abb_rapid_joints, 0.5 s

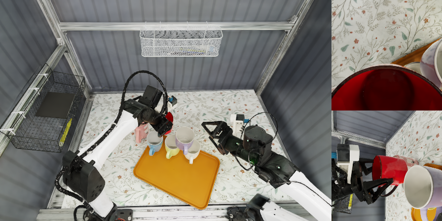R joints 36 46 48 -19 -5 69, 243 -109 301, 71 63 -31, -1 -43 -90, 97. L joints -32 95 93 -55 8 19, 347 66 228, 38 -39 -84, -79 -61 -7, 89. Camera -118 60 882, 63 -1 -78, -2 -100 -1
T_ROB_R: MoveAbsJ [35.8,46.5,47.7,-18.6,-4.7,69.5], vmax, fine, tool0;
T_ROB_R: g_MoveTo 97.4;
T_ROB_L: MoveAbsJ [-32.0,95.1,93.0,-55.1,7.6,19.5], vmax, fine, tool0;
T_ROB_L: g_MoveTo 88.6;

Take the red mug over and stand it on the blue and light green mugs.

T_ROB_R: MoveAbsJ [36.1,46.0,48.1,-18.5,-4.4,69.2], vmax, fine, tool0;
T_ROB_L: MoveAbsJ [-32.3,94.7,89.3,-59.1,7.7,19.2], vmax, fine, tool0;
T_ROB_L: g_MoveTo 47.3;
